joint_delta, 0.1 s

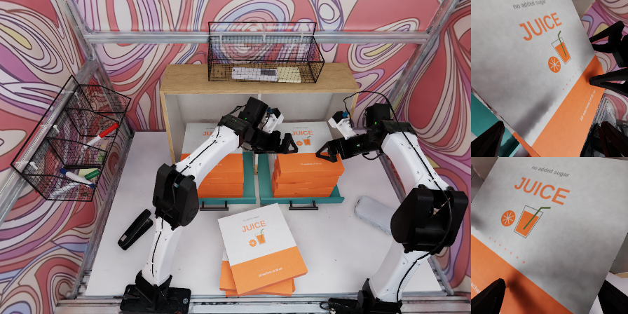R joints -1 108 100 -58 -34 -24, 446 -223 204, 37 54 -75, 55 -78 -29, 92. L joints -31 125 122 -46 33 -21, 430 -64 220, 19 -75 -63, -47 -64 61, 93. Camera -140 57 870, 63 4 -78, 6 -100 0

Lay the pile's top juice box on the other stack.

R494523506469465515499 L512513496493512476499
